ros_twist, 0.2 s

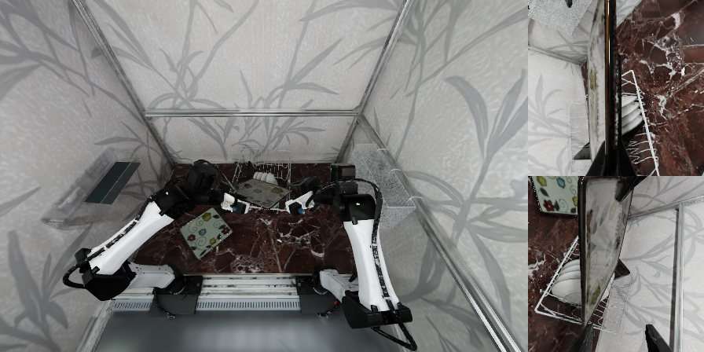R 237 -171 386, 49 72 -48, 49 23 84, 42. L 229 12 346, 32 -74 -59, -69 25 -68, 7. Camera -127 -72 905, 64 1 -77, 0 -100 -1

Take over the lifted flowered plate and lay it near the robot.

right_twist: {linear: {x: 0.000, y: 0.000, z: 0.000}, angular: {x: -0.02, y: 0.01, z: 0.01}}
right_gripper: {position: 0.042}
left_twist: {linear: {x: -0.001, y: 0.000, z: -0.002}, angular: {x: 0.00, y: 0.00, z: 0.00}}
left_gripper: {position: 0.000}
